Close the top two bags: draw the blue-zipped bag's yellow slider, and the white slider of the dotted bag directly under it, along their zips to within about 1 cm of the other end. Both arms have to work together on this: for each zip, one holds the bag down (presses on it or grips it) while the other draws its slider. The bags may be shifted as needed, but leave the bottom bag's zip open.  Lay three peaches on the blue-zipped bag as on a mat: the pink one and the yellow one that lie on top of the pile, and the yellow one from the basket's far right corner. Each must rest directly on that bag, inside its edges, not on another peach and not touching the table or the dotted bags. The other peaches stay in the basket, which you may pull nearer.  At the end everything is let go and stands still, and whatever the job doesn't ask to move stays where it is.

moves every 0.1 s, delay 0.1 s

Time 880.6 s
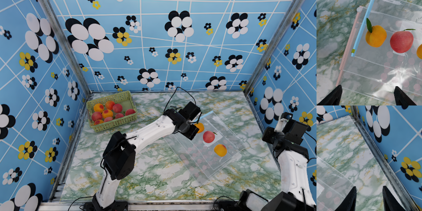C550 R635678351536562570589501454039 L536684362536585539575499434079

L495485494503500497500
L497487496502500497500
L498487496502500497500
L498486496503500497500
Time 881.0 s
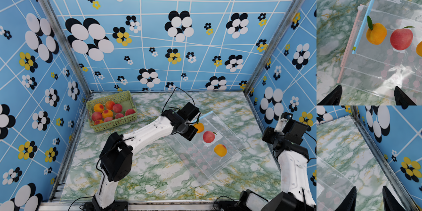C550 R635678351536562570589501454039 L535683361535585539575499434079

L498486497503501497500
L499487498503501497500
L501490500502500497500
L501497500
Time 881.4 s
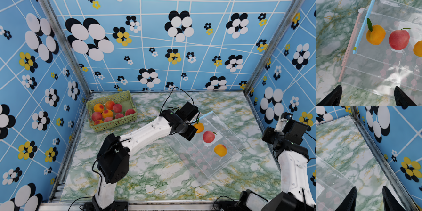C550 R635678351536562570589501454039 L534679360537583540575498434079

L500503500
L500504499
hold
hold
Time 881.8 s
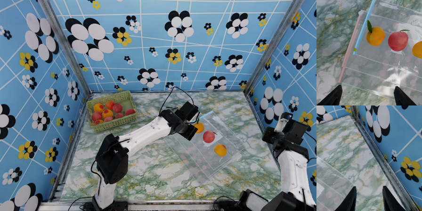C550 R635678351536562570589501454039 L535679360538583541575498434079

hold
hold
hold
hold
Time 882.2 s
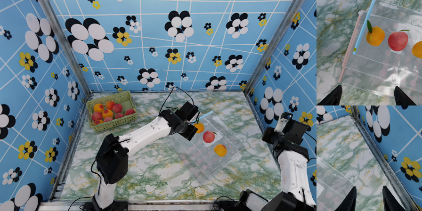C550 R635678351536562570589501454039 L535679360538583541575498434079

hold
hold
hold
hold
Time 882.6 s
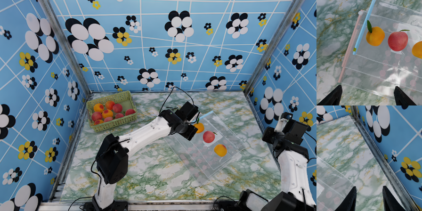C550 R635678351536562570589501454039 L535679360538583541575498434079

hold
hold
hold
hold
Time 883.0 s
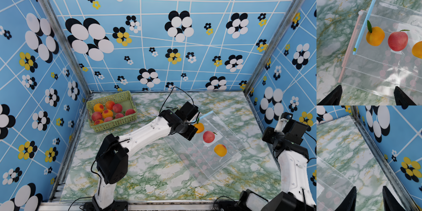C550 R635678351536562570589501454039 L535679360538583541575498434079

done
